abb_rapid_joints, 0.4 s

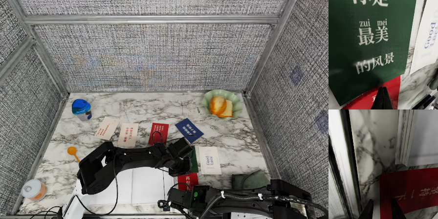R joints 75 68 28 -47 11 -18, 76 -162 16, 21 -1 -98, 98 3 21, 26. L joints -60 126 86 -23 14 -64, 218 -158 19, 0 -50 -86, 0 -86 50, 0. Camera -124 -53 888, 64 0 -77, 0 -100 0
T_ROB_R: MoveAbsJ [74.6,68.2,27.8,-46.9,10.8,-17.7], vmax, fine, tool0;
T_ROB_R: g_MoveTo 26.4;
T_ROB_L: MoveAbsJ [-59.7,125.9,86.3,-23.4,14.3,-63.6], vmax, fine, tool0;
T_ROB_L: g_MoveTo 0.0;

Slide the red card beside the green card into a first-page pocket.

T_ROB_R: MoveAbsJ [74.6,68.8,27.1,-45.2,10.6,-17.5], vmax, fine, tool0;
T_ROB_R: g_MoveTo 26.7;
T_ROB_L: MoveAbsJ [-59.7,126.1,84.6,-23.2,14.3,-63.6], vmax, fine, tool0;
